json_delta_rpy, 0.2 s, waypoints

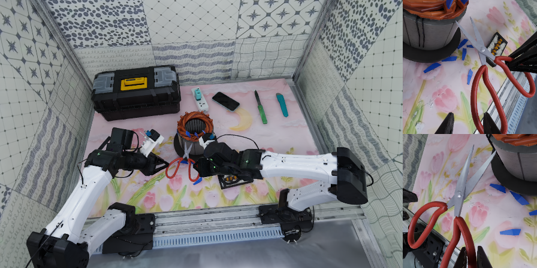R 159 25 172, 37 63 -68, 31 -78 -55, 9. L 173 148 186, 20 -71 -68, -68 -60 43, 29. Camera -192 20 930, 54 -2 -84, -7 -100 -2

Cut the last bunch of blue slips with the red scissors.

{"right": {"position": {"x": -0.2, "y": -1.1, "z": -1.9}, "rotation": {"roll": -0.4, "pitch": 0.0, "yaw": -0.3}, "grip": 0.00}, "left": {"position": {"x": -2.2, "y": -1.6, "z": -0.4}, "rotation": {"roll": 0.4, "pitch": -0.3, "yaw": 1.6}}}
